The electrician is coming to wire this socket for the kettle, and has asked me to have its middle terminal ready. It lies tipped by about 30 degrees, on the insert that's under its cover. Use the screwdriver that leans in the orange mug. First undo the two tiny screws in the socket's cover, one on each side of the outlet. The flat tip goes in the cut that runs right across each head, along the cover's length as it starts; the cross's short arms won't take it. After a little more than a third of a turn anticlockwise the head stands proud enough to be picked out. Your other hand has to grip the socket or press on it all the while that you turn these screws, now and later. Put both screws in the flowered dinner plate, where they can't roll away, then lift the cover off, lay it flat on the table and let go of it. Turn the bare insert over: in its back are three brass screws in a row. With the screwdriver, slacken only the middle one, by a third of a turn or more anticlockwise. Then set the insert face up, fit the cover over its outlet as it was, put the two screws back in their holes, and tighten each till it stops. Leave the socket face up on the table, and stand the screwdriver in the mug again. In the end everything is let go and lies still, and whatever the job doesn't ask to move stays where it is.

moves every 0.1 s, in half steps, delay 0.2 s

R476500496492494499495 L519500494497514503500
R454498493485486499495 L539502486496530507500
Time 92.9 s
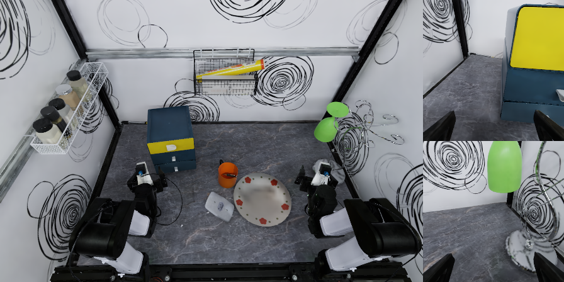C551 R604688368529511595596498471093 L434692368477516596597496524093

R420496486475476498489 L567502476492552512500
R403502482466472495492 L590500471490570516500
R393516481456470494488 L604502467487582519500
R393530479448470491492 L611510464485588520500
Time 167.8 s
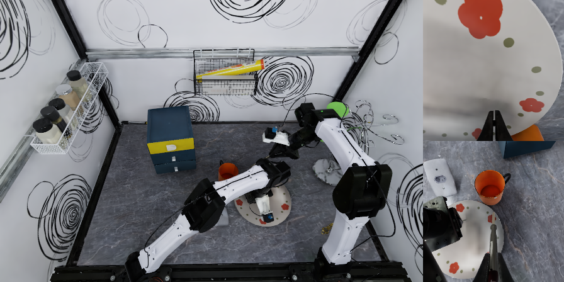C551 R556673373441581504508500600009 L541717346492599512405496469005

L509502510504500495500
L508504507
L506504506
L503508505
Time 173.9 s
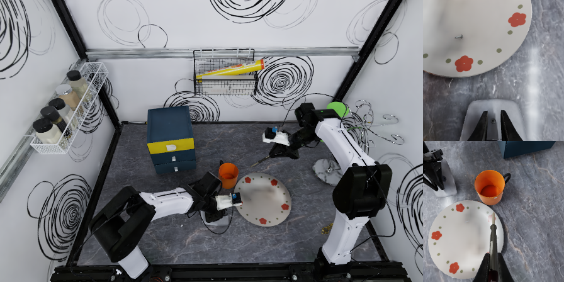C551 R556673373441581504508500600009 L513713331557582507512501401017

L497510501
L497506501
L496510501
L496512501
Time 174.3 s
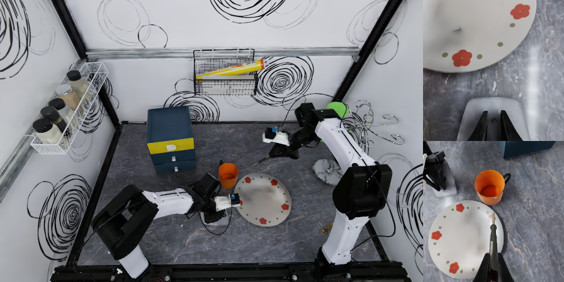C551 R556673373441581504508500600009 L512715331557582507513500401017

L498508499
hold
hold
hold
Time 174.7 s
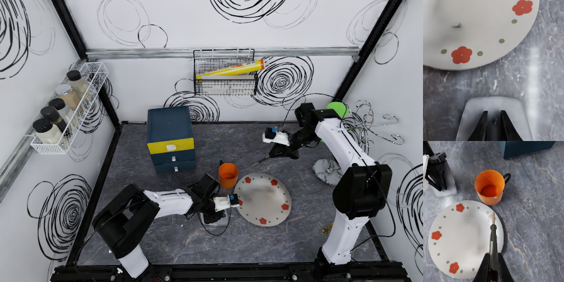C551 R556673373441581504508500600009 L512716331557582507513500401017

L498502499
hold
L498502499
L498504499
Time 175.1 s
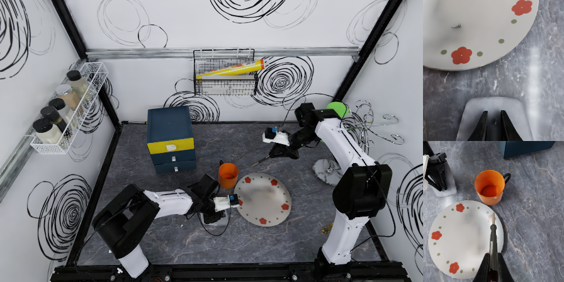C551 R556673373441581504508500600009 L512717331557582507512500401017

L498504499
L498504499
L496502501
L496502499
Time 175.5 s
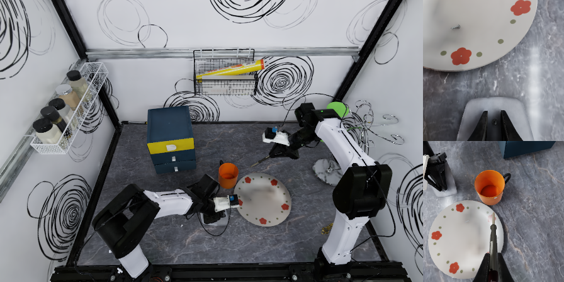C551 R556673373441581504508500600009 L512717331558581507512501401017

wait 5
L496502499
L496502499
L494502498
L496502499
L496502499
L494502498
L494502498
L496502499
L496502499
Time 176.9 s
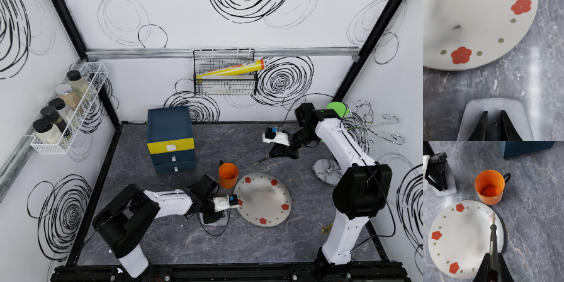C551 R556673373441581504508500600009 L512717331558581507512501401017

L496502499
L496502499
L496502499
L496502499
hold
L498500499502500501495
L497500501502500501495
L497500501502498501494
L499500504502498501495
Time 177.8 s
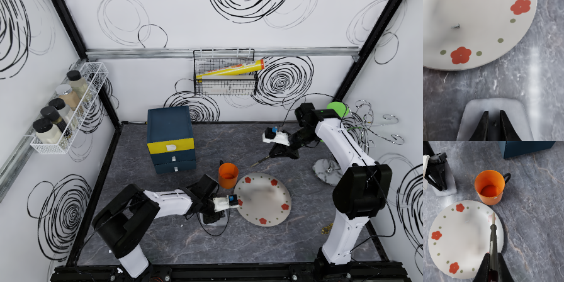C551 R556673373441581504508500600009 L511717331558581507511501401014

L499500502502498501495
L499500502502498501495
L500500500500500500495
hold
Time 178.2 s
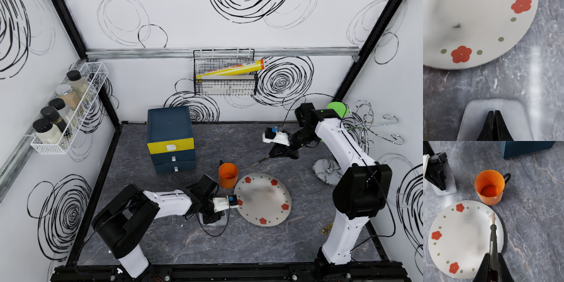C551 R556673373441581504508500600009 L511717331558581508512502401005

hold
hold
L502500501500500500507
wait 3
L504494501
L506490500
L510484501
L512480502
L513474504
L517470506
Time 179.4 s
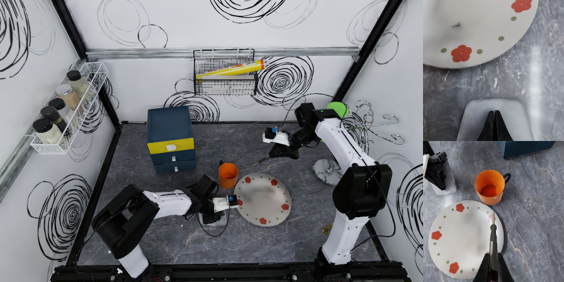C551 R556673373441581504508500600009 L511717331557582508512501401004

L517472506
L519472506503500492500
L520472509505500491500
L522472510505500491500
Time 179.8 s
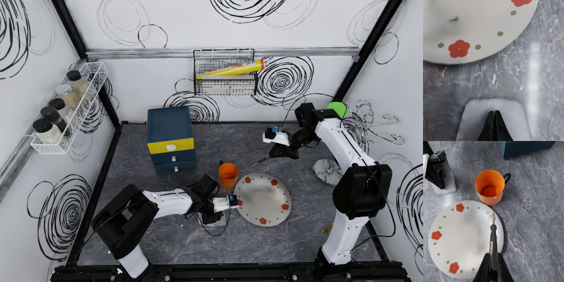C551 R556673373441581504508500600009 L510717331554584507512500401004

L522472510505500491500
L522472510505502491500
L521472511505502491500
L520476511505502491500
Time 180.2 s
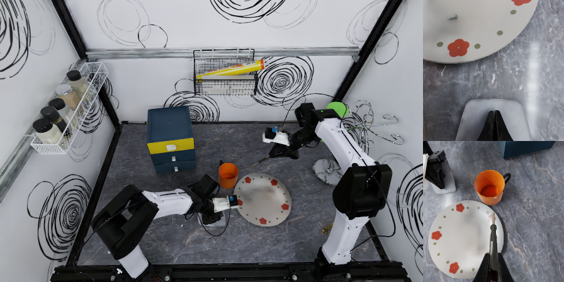C551 R556673373441581504508500600009 L510717330554584507513500401004

L515484507503500492500
L508492501
L506496500
L506496500
